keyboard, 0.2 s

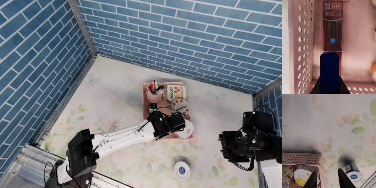R 334 575 66, 3 99 13, 2 13 -99, 36. L 65 672 167, -2 95 31, 100 -1 8, 24. Camera 752, 0 88 47, 100 0 0

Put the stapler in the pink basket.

L> r2 w1 x24
